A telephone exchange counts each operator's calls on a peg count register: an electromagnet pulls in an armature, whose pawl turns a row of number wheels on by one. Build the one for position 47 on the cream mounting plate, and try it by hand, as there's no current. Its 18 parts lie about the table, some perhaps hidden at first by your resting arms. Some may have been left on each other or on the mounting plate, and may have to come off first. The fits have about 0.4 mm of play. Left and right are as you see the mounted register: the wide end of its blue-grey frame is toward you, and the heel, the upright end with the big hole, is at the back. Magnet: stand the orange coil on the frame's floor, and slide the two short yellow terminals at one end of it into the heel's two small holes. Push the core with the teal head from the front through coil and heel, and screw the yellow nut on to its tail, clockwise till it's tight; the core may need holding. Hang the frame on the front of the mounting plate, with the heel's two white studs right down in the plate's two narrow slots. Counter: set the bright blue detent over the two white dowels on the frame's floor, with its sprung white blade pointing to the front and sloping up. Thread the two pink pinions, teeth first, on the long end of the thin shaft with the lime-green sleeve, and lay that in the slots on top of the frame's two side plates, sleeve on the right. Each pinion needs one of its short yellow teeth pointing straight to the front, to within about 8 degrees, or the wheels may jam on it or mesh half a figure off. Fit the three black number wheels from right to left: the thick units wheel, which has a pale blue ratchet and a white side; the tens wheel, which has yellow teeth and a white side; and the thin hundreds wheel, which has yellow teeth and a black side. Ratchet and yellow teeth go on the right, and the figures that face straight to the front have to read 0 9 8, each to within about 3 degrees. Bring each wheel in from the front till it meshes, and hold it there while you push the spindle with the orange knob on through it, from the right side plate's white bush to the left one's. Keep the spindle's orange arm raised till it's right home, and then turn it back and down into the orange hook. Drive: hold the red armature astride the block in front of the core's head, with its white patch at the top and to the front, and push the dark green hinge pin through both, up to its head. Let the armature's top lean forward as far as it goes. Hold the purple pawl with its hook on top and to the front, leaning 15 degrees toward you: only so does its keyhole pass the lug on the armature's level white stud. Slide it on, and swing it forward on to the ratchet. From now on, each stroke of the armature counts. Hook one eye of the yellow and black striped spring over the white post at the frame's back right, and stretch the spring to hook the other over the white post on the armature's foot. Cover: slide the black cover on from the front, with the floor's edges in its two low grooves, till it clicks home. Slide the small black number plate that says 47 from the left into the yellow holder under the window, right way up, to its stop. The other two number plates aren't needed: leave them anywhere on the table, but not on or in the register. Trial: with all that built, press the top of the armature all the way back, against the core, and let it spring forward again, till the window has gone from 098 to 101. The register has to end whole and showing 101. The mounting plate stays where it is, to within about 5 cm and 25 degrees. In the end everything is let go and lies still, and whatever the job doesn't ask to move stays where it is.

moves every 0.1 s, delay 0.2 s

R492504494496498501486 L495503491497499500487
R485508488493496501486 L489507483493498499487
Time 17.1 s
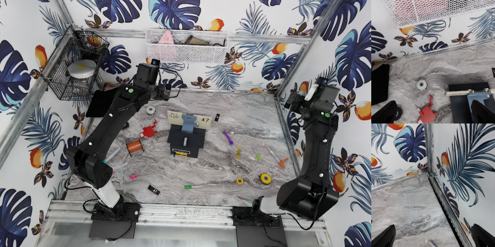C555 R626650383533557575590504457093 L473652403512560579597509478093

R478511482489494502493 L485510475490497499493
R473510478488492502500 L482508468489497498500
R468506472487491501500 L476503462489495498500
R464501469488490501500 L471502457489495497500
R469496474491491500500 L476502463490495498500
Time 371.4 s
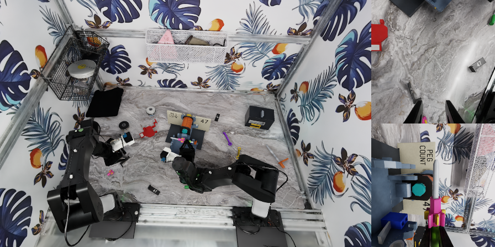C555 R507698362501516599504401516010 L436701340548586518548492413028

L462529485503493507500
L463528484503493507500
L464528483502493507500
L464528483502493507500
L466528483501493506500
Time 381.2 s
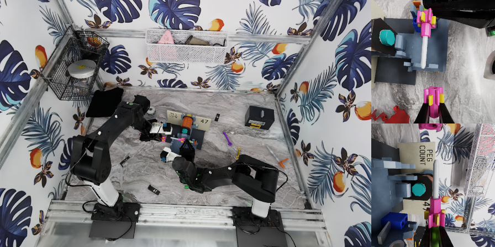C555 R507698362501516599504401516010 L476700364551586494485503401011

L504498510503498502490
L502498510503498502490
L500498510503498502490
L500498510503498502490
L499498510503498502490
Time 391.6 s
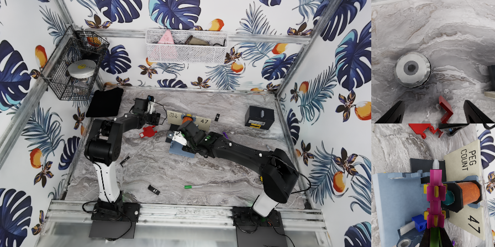C555 R507698367475578557530450581010 L458724416518575564597497476074

R501506493481495504490 L481491512506493502500
R502507495481495503490 L482492511505494502500
R502508494480494503490 L482492510505494502500
R501508492480493503490 L485494509505495502500
R502507491481493502490 L491496505503497502500
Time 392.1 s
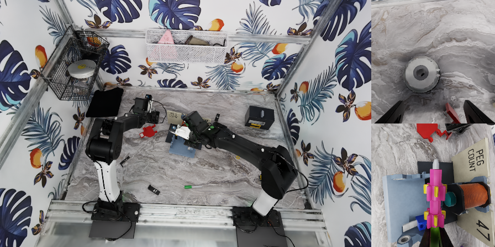C555 R507698368468585542531468589010 L456723418514573567598497482074

R501507491482493502490 L497498502
R501508491484493502490
R501509492485494502490
R501511491488495501490
R501511491491495501490
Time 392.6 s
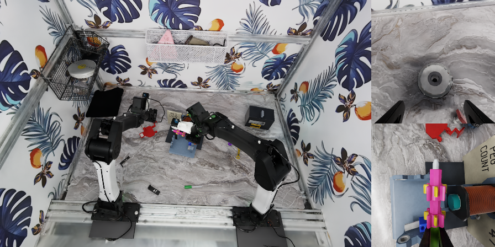C555 R507700370463589526529485594010 L453721420511571569599500485074

R501511491493496500490 L501501499
R501511492495496500490
R502510492495497499490 L501501499
R502509492496497499490
R502508492496497499490
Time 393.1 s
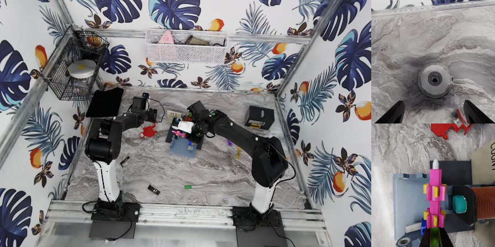C555 R507702370461590521528490595010 L453721420511571569599500485074

R502508492496497499490
R502508492496497499490
R502508493496497499490
R503507493497498499490
R503506494497499499490
R503504495
R502501497
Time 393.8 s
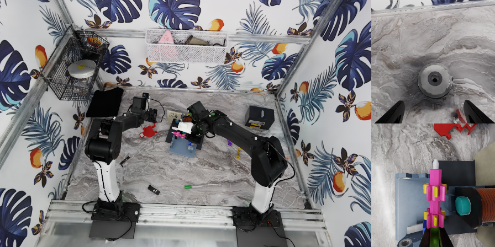C555 R507704368461590518526492596010 L453721420511571569599500485074

hold
hold
hold
hold
hold
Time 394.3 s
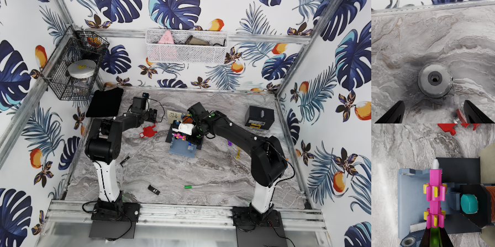C555 R508704367461591516526494596010 L453722420511571569599500485074

R501500500500500499490
R501500500499500498490
R501501500499500497490
R500501501499500497490
R500501502499499496490
R500502502499499496490
R500504502500500495490
R500505502500500495490
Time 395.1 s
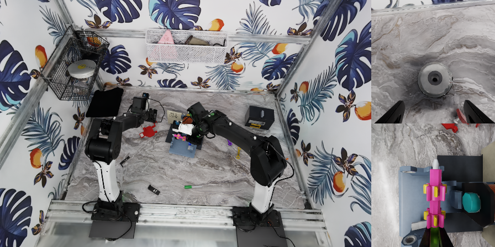C555 R508705367463592514525495597010 L453722420511571569599500485074

R501506503500500495490
R500506502500500495490
R501505501500500496490
R501503501501500497490
R502502501501500497490
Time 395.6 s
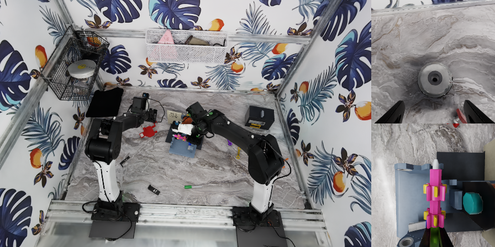C555 R508706368465593514525495597010 L453722420511571569599500485074

R504502501501500497490
R504502500501500497490
R504502500501500497490
R504502500501500497490
R504502500501500497490
R504502500500500497490
R504502500500501497490
R503502500
R502501501
R503501501
R503501501
R502501501
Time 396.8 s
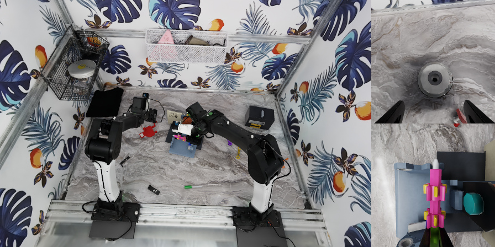C555 R508707368466593514525495597010 L453722420511571569599500485074

R502501501
R502501500
hold
hold
hold
